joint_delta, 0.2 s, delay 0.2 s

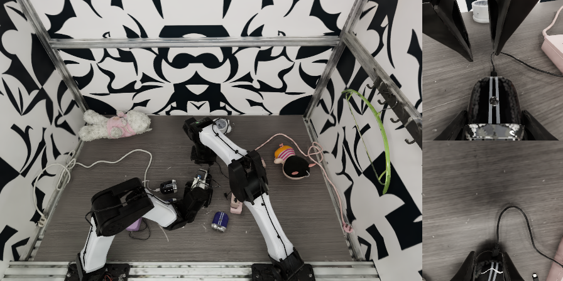R joints 35 142 131 -78 6 40, 415 -48 54, 8 -8 -99, -11 -99 7, 31. L joints -56 121 49 42 -37 -18, 334 -36 19, 87 -26 -43, -30 -95 -3, 58. Camera -132 -67 891, 63 0 -78, 0 -100 0

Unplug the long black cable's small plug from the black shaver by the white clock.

R499496499501499499499 L502509513503496498457
